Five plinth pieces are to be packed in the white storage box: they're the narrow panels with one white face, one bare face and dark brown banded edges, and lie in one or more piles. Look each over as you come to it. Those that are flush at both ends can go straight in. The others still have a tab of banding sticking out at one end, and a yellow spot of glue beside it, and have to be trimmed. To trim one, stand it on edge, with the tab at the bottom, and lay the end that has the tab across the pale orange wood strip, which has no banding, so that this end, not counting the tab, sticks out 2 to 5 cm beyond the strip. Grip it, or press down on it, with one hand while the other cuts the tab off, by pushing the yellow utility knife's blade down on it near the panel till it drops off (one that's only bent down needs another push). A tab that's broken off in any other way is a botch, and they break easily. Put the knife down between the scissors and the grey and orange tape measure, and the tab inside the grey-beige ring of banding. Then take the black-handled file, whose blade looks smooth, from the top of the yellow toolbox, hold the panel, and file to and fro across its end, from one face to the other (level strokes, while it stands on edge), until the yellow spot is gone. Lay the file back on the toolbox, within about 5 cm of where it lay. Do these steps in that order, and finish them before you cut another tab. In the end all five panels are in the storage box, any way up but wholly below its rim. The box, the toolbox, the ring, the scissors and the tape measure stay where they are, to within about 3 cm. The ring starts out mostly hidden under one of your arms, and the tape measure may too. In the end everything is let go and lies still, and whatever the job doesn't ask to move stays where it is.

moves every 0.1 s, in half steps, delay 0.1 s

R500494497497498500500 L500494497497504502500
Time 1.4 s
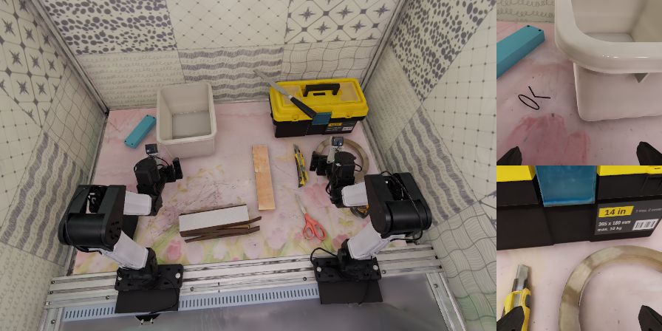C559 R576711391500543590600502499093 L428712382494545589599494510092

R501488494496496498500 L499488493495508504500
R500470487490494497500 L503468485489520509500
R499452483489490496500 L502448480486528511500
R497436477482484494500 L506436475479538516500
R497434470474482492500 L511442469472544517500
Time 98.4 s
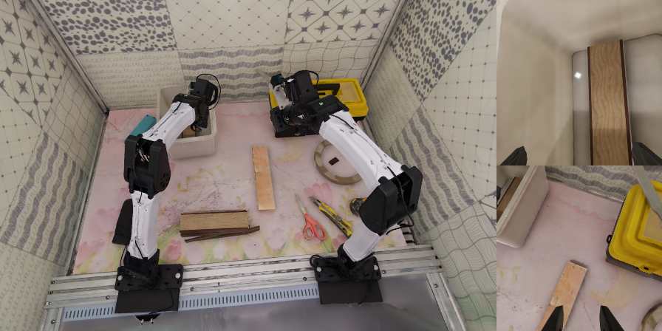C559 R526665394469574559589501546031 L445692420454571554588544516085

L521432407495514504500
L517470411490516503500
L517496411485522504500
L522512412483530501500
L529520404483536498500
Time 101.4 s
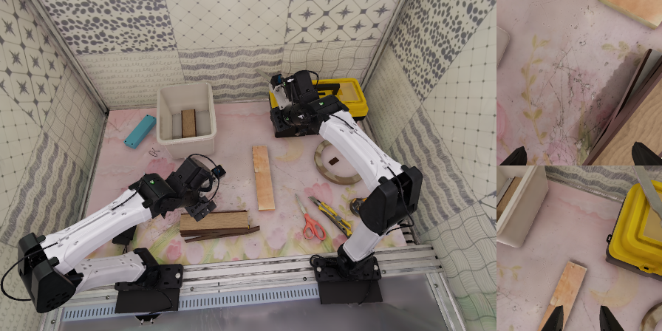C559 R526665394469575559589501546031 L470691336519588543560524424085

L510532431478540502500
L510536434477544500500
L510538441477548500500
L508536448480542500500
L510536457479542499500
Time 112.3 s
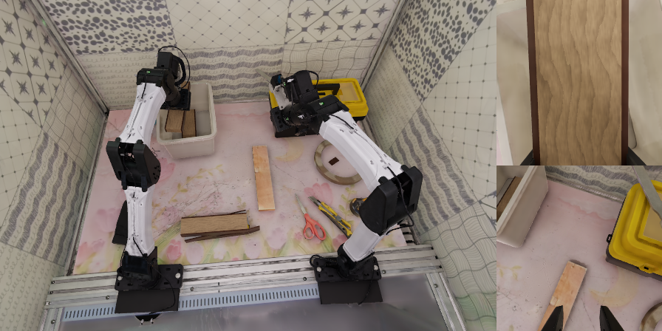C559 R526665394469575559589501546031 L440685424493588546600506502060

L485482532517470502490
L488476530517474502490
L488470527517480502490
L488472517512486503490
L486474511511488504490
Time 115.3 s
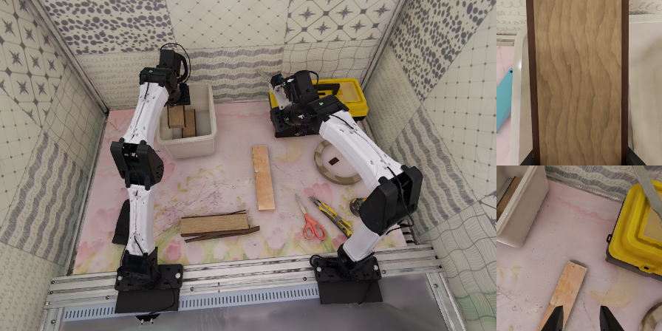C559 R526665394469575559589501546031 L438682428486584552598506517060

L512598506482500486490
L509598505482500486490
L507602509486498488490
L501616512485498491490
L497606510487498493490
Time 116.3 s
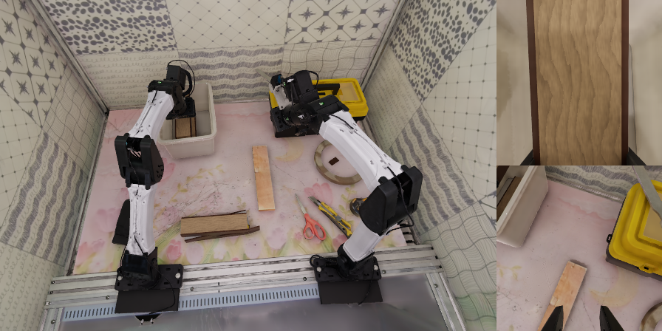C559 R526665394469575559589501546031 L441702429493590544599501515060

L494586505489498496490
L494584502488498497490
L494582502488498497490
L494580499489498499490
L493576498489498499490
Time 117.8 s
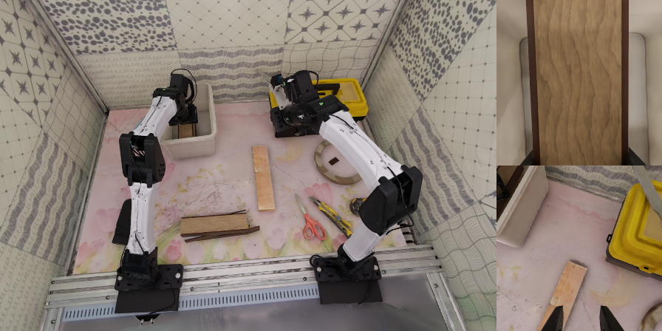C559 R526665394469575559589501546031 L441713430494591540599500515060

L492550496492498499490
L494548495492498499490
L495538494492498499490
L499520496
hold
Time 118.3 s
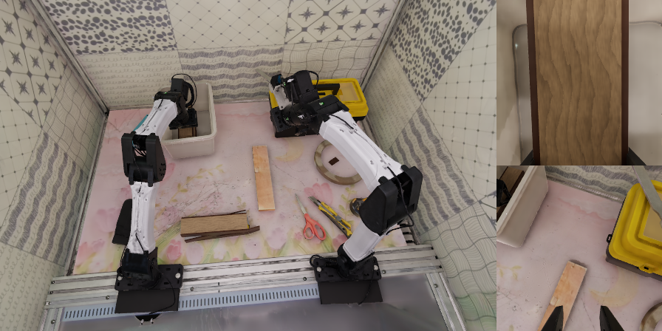C559 R526665394469575559589501546031 L440720429494593536599500516060

L503490500
L502490499
L502490499
L500490500
L500490500
L502490499
L500490500
L500490500
L500490500
L501490502
L501490502
L501490502
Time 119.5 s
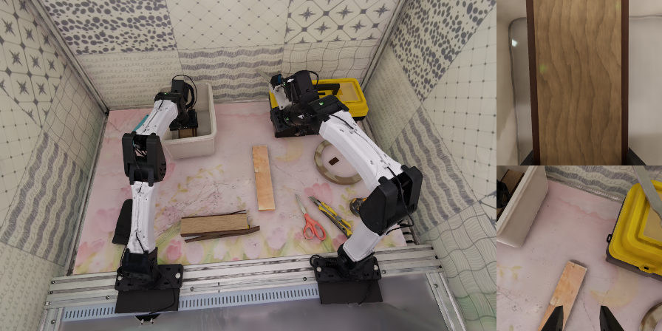C559 R526665394469575559589501546031 L440721429494593536599500516060

L501490504
L500490503
L500490503
L500496503
L500502503
L501508504
L501508504
L500514503
L500522503
L500528500
L500524500
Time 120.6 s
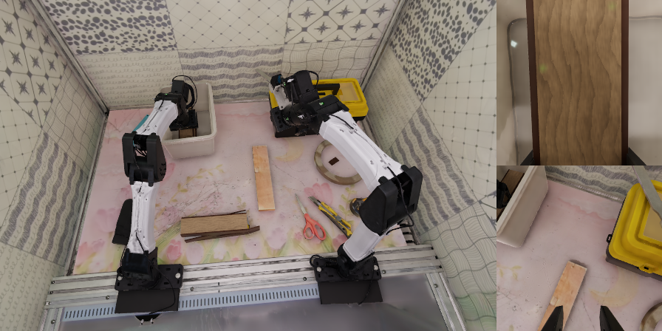C559 R526665394469575559589501546031 L440722429494593536599500516060

L500526500
L500528500
L500500500
hold
hold
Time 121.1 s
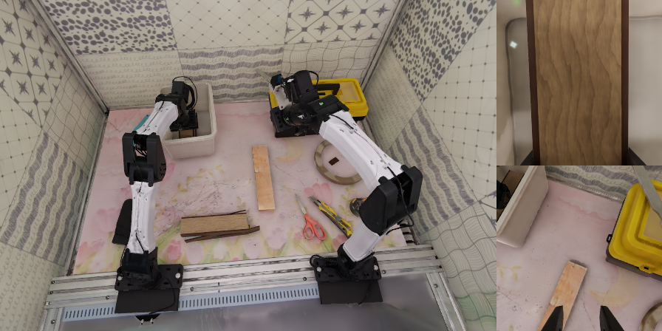C559 R526665394469575559589501546031 L440722429494593537599500516060

hold
L502506499
L500506500
L500506500
L500506500
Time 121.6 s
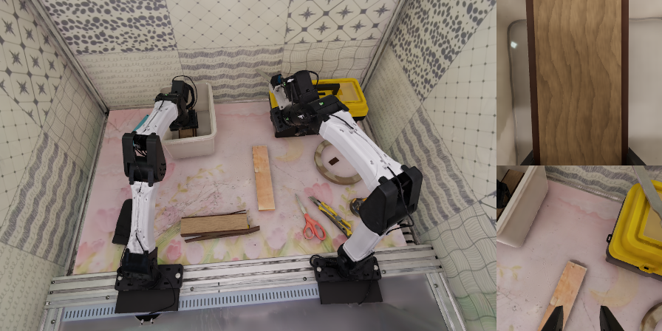C559 R526665394469575559589501546031 L440721430494593537599500516060

L502508499
L500508500
L499508498500500500514
L499508498500500500511
L502508499500500500510
L499510496
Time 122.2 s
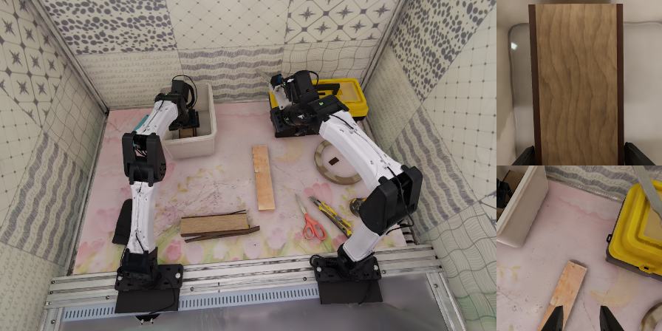C559 R526665394469575559589501546031 L440721430494592538599500516070

L499510493
L498510491
R497504492500498497500 L499502493
R492510483500494497500 L501492494
R482522461499488496500 L501468494
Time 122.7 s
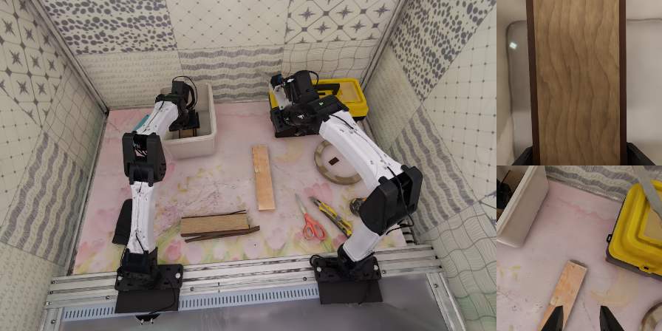C559 R526666393469575558589501546031 L440722430494592538599500516070

R473528442500480497500 L503448490
R466520427503476498540 L506420482503500500500
R465508426507474502540 L510402474506500501500
R468498439510476503535 L512402470506498501500
R469502443508476504515 L518408461507498502490
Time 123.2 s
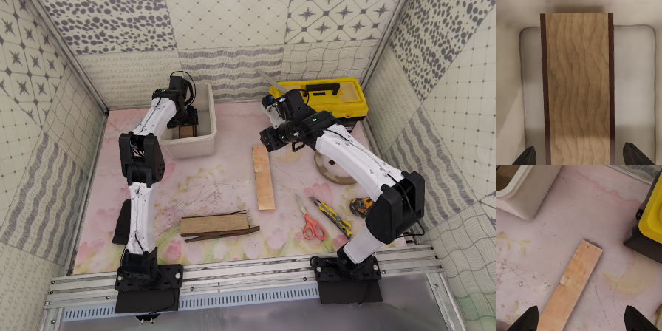C559 R521676380466579550582499557077 L441710428495591540599499516070

R468508446507476502508 L519424452504498502490
R466514440504476502500 L518432445501498504494
R471504457505482504500 L510448464
R473502455505482504500 L508446461502498503500
R472504451505480504500 L505446451502500503500
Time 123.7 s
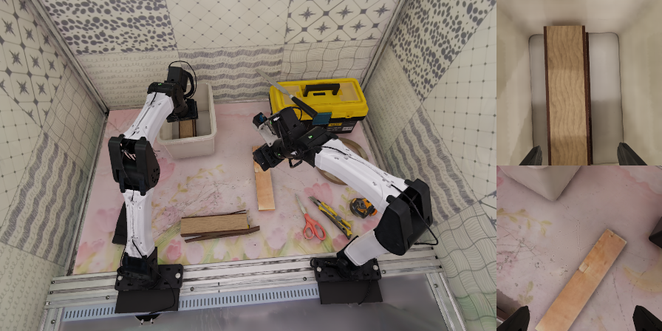C559 R516681370461580546575498566084 L445696422495589545599498515061

R468512439505476504500 L506440439501502504500
R466516433504474502500 L501436430505508504500
R466518433504474502500 L495442425505516504500
R466514437502476503500 L489458420504518505500
R468514439504476505500 L487466429505526504500
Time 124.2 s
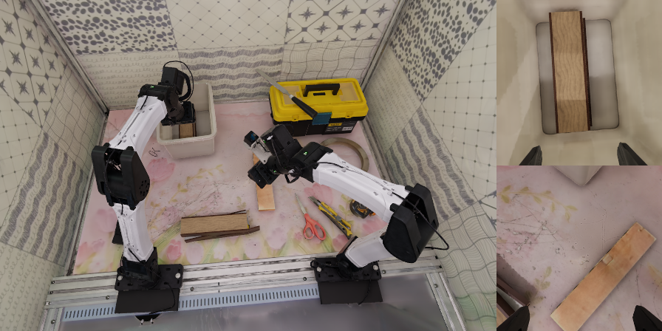C559 R511688357457582538564498577084 L445685406496589546600499510061

R467512442504478505500 L486476430506530501500
R468514439504478505500 L481482426504534499500
R474504457504482505500 L485484451504526499500
R476504460504482505500 L489484450506528501500
R475504458502482503500 L493486445504532499500
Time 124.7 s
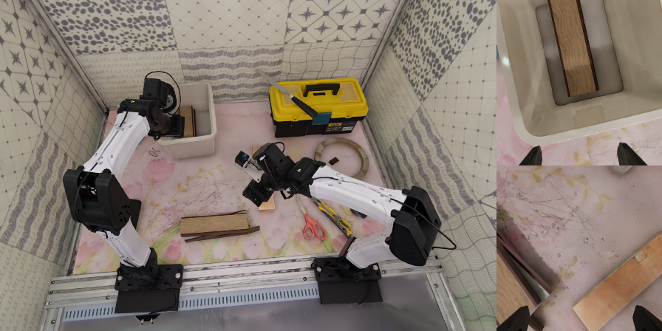C559 R506693347454583532554497584084 L441681392503588548600500495061

R472512448502478503500 L487492424503536500500
R480508458502482503500 L487486444503528500500
R482508461501482504500 L491484443504530499500
R479504460501480504500 L492490438502534499500
R474506454501476504500 L487498421497536500500
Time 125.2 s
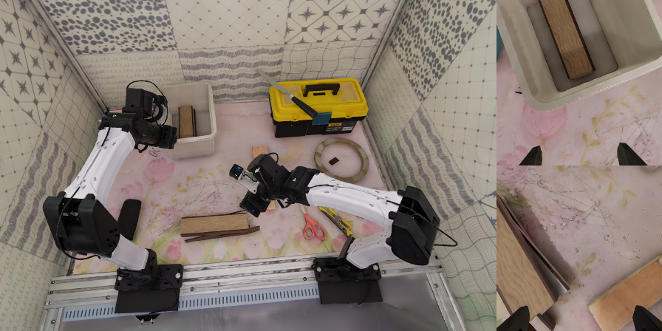C559 R503697339452584526544497590084 L437678379510586549598500479061

R473510450500472503500 L486490414497542500500
R475514448500470500500 L490488409499548498500
R481512459500476500500 L495498425496542498500
R480518462499472498500 L501502426494546499500
R482524464498470497500 L503504429494550499500
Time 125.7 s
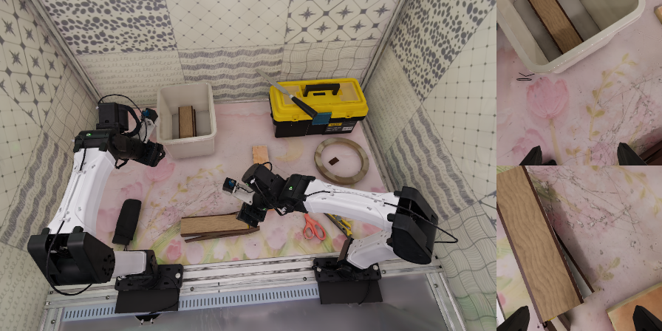C559 R499699331449584519530497595084 L432674365519585549591502460061

R485522468496474498500 L506508442493542498500
R484520469496472498500 L506504442495544496500
R485518474496472498500 L509504447495546496500
R484518477498474497500 L509504453495540496500
R484516482498472497500 L511500456496542495500
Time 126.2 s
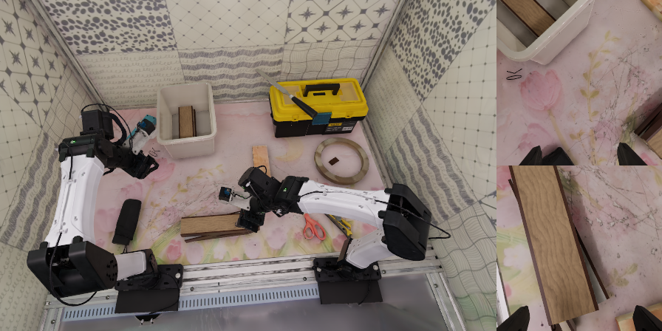C559 R497704327450586510517498599084 L430675356528586542580503441061

R482510486497474500500 L512496460498540494500
R481504489498474501500 L510494464498538494500
R483498491497480502500 L512492473499532493500
R484496492498480504500 L513490477499532493500
R486498495497480502500 L511490479499532493500
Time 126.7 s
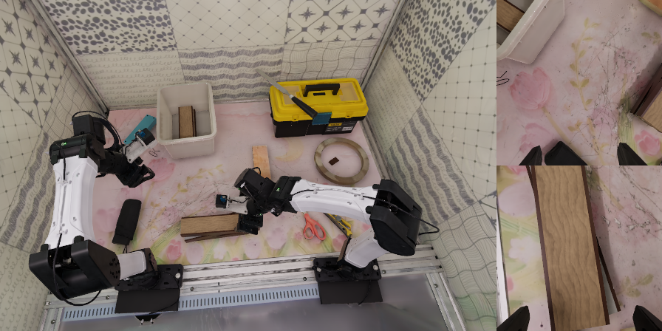C559 R495707325450587503504499600084 L429675350535586537568504427061

R488502497497480500500 L508492478497532492500
R489500496497482500500 L510494480497530492500
R492500493497484500500 L511494481495526491500
R497498492497490500500 L515494486495520491500
R498496494496492501500 L513494490497514490500
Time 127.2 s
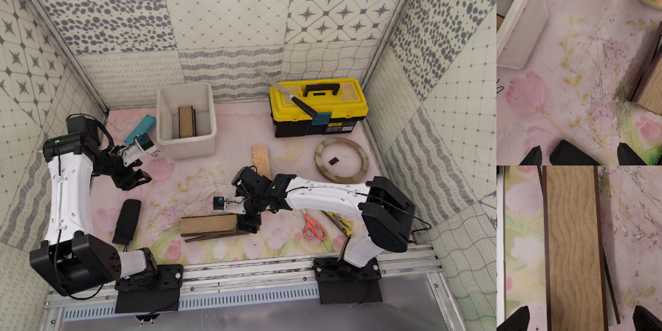C559 R494708325451587499495499600084 L429674348539587532557504418061

R498494497496496501500 L514494495497508490500
R498494497 L512494496495506491500
R498496497 L510494497495504491500
R499496496 L510496497495504491500
L509496498497502492500
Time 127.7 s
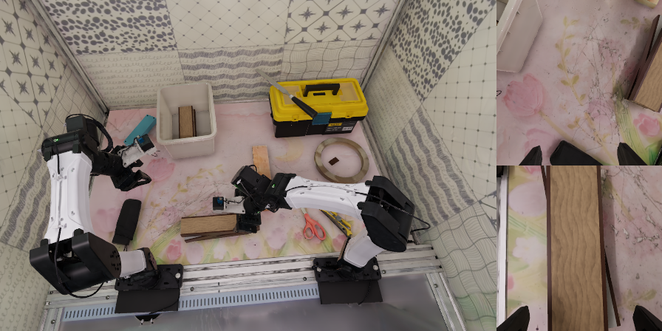C559 R493707325450587497494500600084 L429674347541586530554503416061

L508498497498502494500
L503496498
L502498499
hold
hold
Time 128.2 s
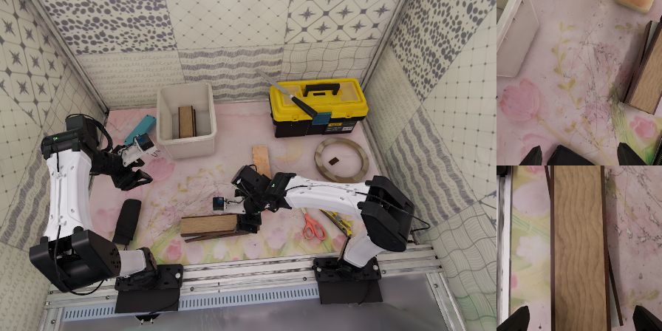C559 R494707324450587496493501600084 L430673347544585529554502416061

hold
R494506502
R490514500
R482526499
R473532498501498502500
R477524500
R475522497
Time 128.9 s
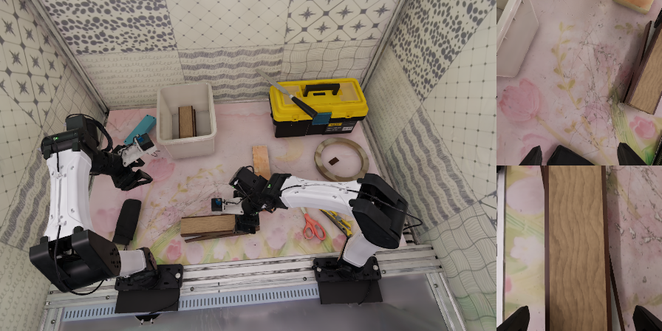C559 R492712325452588495493502600084 L430673347544585529554501416061

R476518496
R475518494
R482514496
R485514497
R485514497
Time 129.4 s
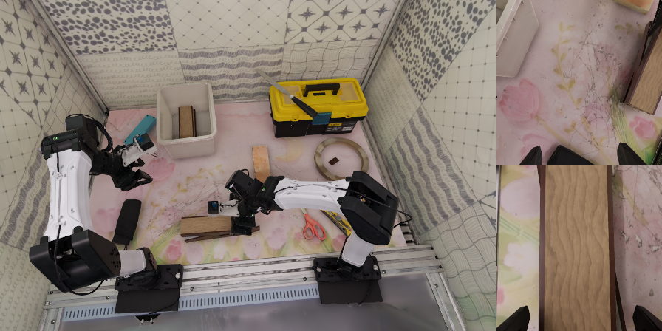C559 R489715325451587495492501600084 L430673347544585529554501416061

R484518495501500502500
R488516494
R489514496
R486510495
R489508496
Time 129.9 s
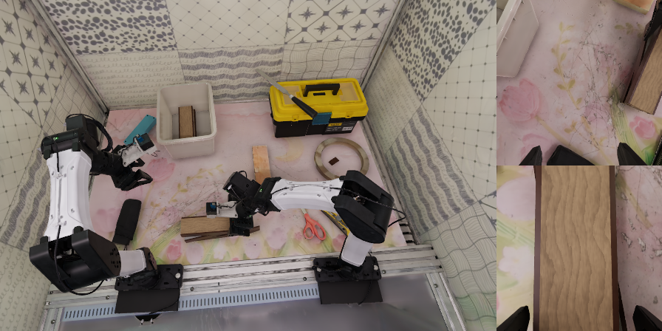C559 R488717325451587495492502600084 L430673347544585529554501416061

R491506495
R492502496
R494502495
R494502495
R494502495
R496502498
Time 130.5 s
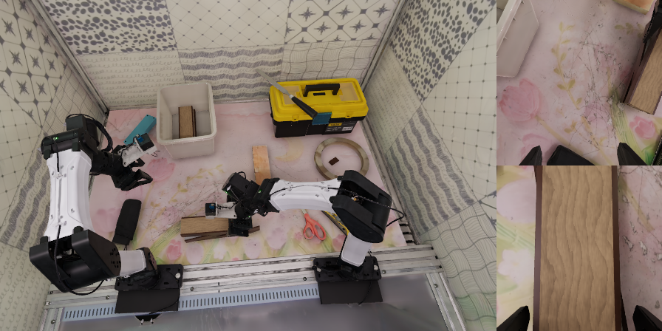C559 R487717324451587494491501600084 L430673347544585529554501416061

R500504500
R504506502
R503506500
R504506499
R506506498
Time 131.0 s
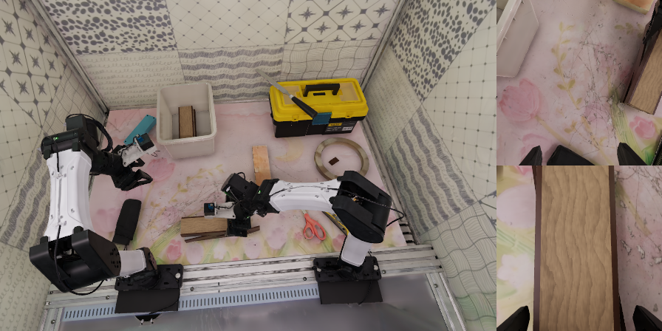C559 R486717325450586496492500600084 L430673347544585529554501416061

R505506496
R503504498
hold
hold
hold
R500500500500500500460
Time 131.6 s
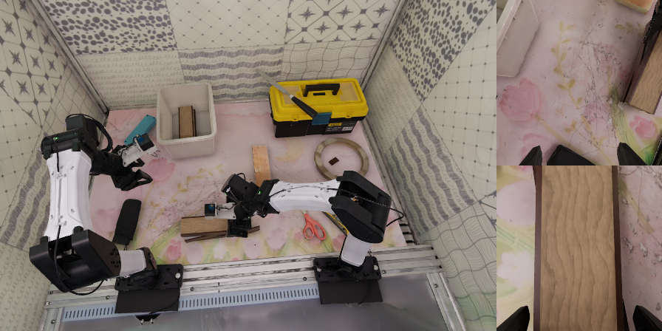C559 R486718324451587495492501600084 L430673347544585529554502416061

R500500500500500500460
R500500500500500500460
R501500502500500500460
R501500502500500500460
R501500502500500500460
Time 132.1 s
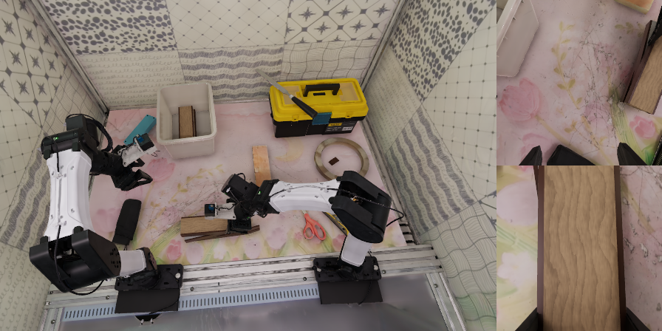C559 R486718324451587495492501600060 L430673347544585529554502416061

R501492502 L516506501496500498500
R501484502 L532512498492502496500
R503470500 L557520499485504494500
R503456500 L572526502483506491500
R503444500 L578528505481504492500
